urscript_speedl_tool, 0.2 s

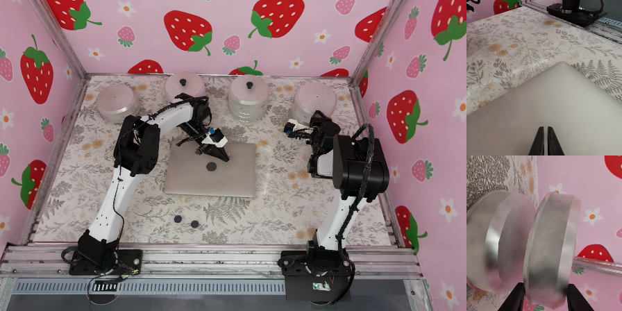R 309 800 618, 12 24 96, 3 -97 24, 42. L -13 836 471, 73 43 -54, -62 7 -78, 5. Camera 891, 1 87 50, 100 -2 0

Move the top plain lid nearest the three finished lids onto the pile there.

speedl(in_tool([0.000, -0.001, 0.001, 0.00, 0.00, 0.00]), a=5) # right
rq_move(179) # right
speedl(in_tool([-0.016, -0.001, 0.009, 0.01, 0.01, -0.01]), a=5) # left
rq_move(187) # left
